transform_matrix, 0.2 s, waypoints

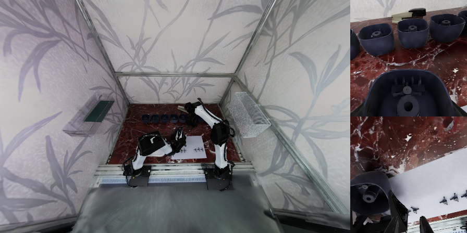R 329 -102 137, -12 6 -99, -35 -94 -1, 22. L 309 -8 57, 93 -13 -33, -16 -99 -6, 84. Camera -140 32 867, 63 0 -78, 3 -100 2
right matrix: 0.929 -0.352 -0.116 0.329 -0.348 -0.936 0.055 -0.102 -0.128 -0.011 -0.992 0.137; gripper: 0.022
left matrix: 0.322 -0.158 0.934 0.309 -0.112 -0.985 -0.128 -0.008 0.940 -0.063 -0.335 0.057; gripper: 0.084

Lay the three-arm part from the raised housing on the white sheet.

right matrix: 0.929 -0.342 -0.142 0.327 -0.339 -0.940 0.048 -0.054 -0.150 0.004 -0.989 0.125; gripper: 0.021
left matrix: 0.277 -0.365 0.889 0.287 -0.127 -0.931 -0.342 -0.041 0.953 -0.018 -0.304 0.088; gripper: 0.077
